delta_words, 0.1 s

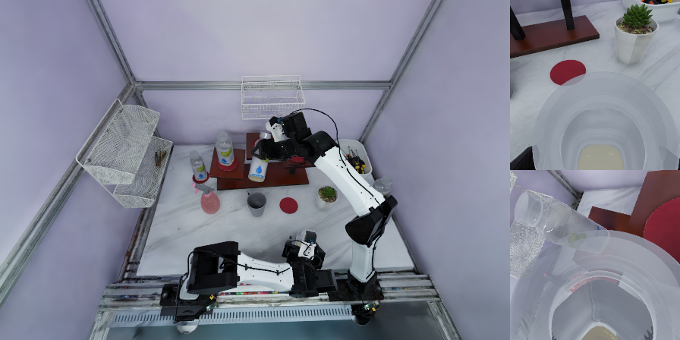R 27 564 521, -67 62 40, 74 54 39, 66. L 183 773 264, 21 45 87, 97 3 -26, 91. Camera 883, 1 79 62, 100 -1 0

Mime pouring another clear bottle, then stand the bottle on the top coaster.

R right 12 up 56 away 56 tipaway 22 cw 2 tipright 4 close 40 L right 2 down 6 away 4 tipnear 1 open 1
